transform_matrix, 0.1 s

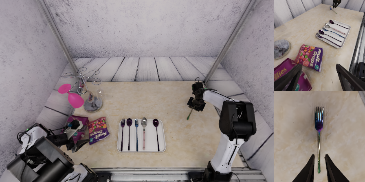R 428 -354 51, 22 -19 -96, -58 -81 3, 27. L 199 355 151, 46 -68 -57, -82 -57 0, 84. Camera -60 63 800, 66 0 -75, 0 -100 -1
right matrix: 0.785 -0.580 0.218 0.428 -0.548 -0.814 -0.193 -0.354 0.289 0.032 -0.957 0.051; gripper: 0.027
left matrix: 0.327 -0.824 0.463 0.199 -0.471 -0.567 -0.676 0.355 0.819 0.003 -0.574 0.151; gripper: 0.084

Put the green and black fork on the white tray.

right matrix: 0.781 -0.579 0.236 0.439 -0.552 -0.815 -0.173 -0.362 0.293 0.005 -0.956 0.054
left matrix: 0.328 -0.824 0.463 0.198 -0.470 -0.567 -0.677 0.355 0.820 0.005 -0.573 0.151
